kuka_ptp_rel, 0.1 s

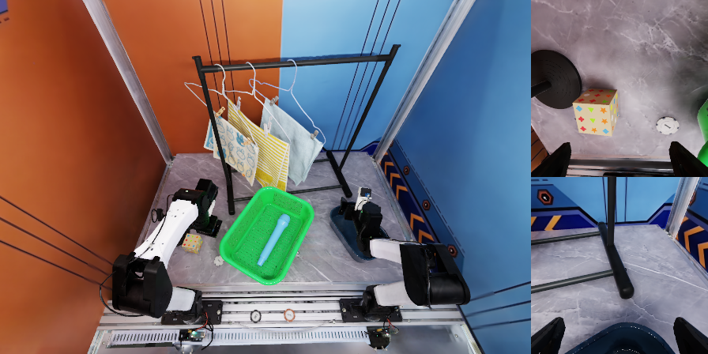R joints 1 83 21 42 9 3, 378 -323 108, 94 -14 -32, -15 -99 1, 93. L joints -10 81 65 -70 -11 2, 247 288 125, 10 17 -98, -21 -96 -19, 87. Camera -129 54 877, 64 -1 -77, -1 -100 0

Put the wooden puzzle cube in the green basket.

L: PTP_REL {A1 1.48, A2 -0.66, A3 -1.50, A4 0.96, A5 -0.23, A6 1.08}
L: GRIP(89.9)
